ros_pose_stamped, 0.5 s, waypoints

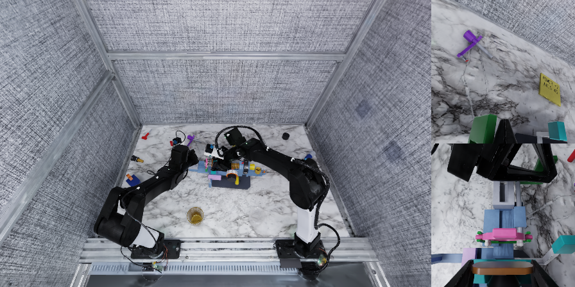R 341 64 142, 6 69 -72, 100 -8 1, 55. L 399 169 142, 82 -23 -52, 7 -86 50, 0. Camera -132 55 878, 63 0 -78, 0 -100 0
right_pose: {position: {x: 0.3409, y: 0.0635, z: 0.1417}, orientation: {x: -0.680, y: -0.629, z: -0.280, w: 0.251}}
right_gripper: {position: 0.0546}
left_pose: {position: {x: 0.3993, y: 0.1692, z: 0.1425}, orientation: {x: 0.858, y: 0.148, z: 0.443, w: 0.213}}
left_gripper: {position: 0.0000}

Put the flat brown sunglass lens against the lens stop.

right_pose: {position: {x: 0.3420, y: 0.0615, z: 0.1406}, orientation: {x: -0.681, y: -0.627, z: -0.282, w: 0.250}}
right_gripper: {position: 0.0419}
left_pose: {position: {x: 0.3982, y: 0.1551, z: 0.1411}, orientation: {x: 0.857, y: 0.152, z: 0.442, w: 0.214}}
